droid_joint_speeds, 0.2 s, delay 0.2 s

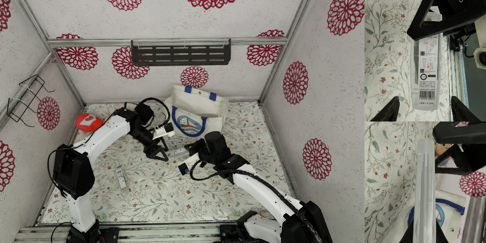R joints 29 67 44 -12 -16 -95, 291 -85 195, 57 63 -53, 41 34 85, 19. L joints -29 111 97 -71 48 45, 276 12 188, -30 -67 -68, -89 -6 45, 67. Camera -128 -56 892, 63 -1 -77, -2 -100 -1

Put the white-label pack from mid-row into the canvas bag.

[-0.43, 0.62, 1.26, -0.78, -0.25, 0.44, 0.93, 0.34, -0.65, -0.63, 0.09, -0.65, -1.12, 0.26]
